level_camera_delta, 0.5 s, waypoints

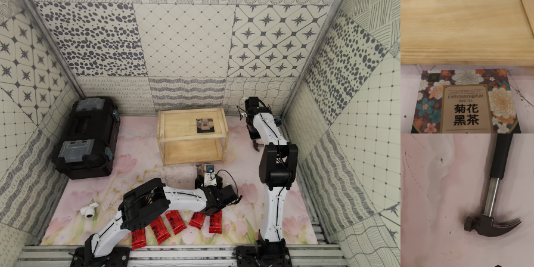R 298 764 617, 36 88 31, 16 27 -95, 37. L 44 839 415, -13 44 89, 99 5 12, 76. Camera 882, 1 78 63, 100 -2 0

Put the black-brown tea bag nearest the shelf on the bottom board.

R524533501500517499499 L513487518503502497494
